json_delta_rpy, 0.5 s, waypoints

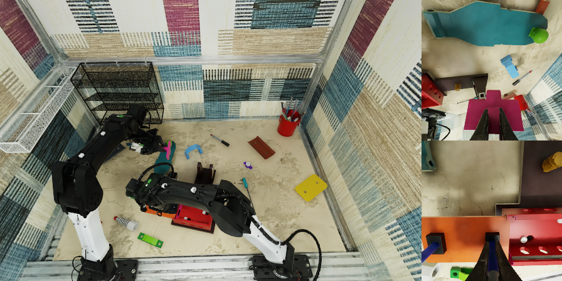R 211 99 77, 25 -7 -97, -25 -97 1, 10. L 420 132 172, 17 -49 -85, 97 -8 24, 11. Camera -122 -65 881, 63 0 -77, -3 -100 -2

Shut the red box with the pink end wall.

{"right": {"position": {"x": -1.0, "y": -4.3, "z": 0.3}, "rotation": {"roll": 0.0, "pitch": -0.1, "yaw": -0.1}, "grip": 0.00}, "left": {"position": {"x": -0.1, "y": -0.1, "z": 0.0}, "rotation": {"roll": 0.0, "pitch": -0.1, "yaw": -0.1}, "grip": 0.00}}
